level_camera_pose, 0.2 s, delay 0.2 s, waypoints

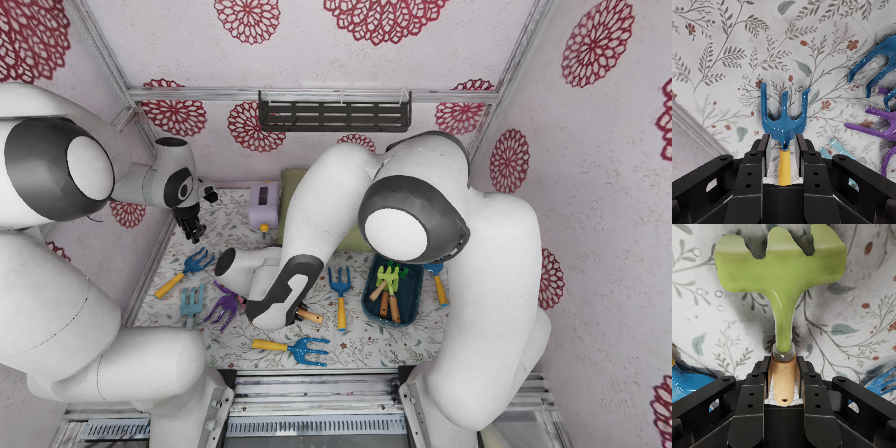R -95 835 338, 43 90 2, 30 -17 94, 21. L -447 740 546, -17 97 -15, 82 5 -56, 23. Camera 868, 1 78 63, 100 -1 0
R476709334543590502530483594021 L388685386483597485582505444023

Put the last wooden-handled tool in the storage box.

R480689335544590502530483594000 L388685386484598486582505443023
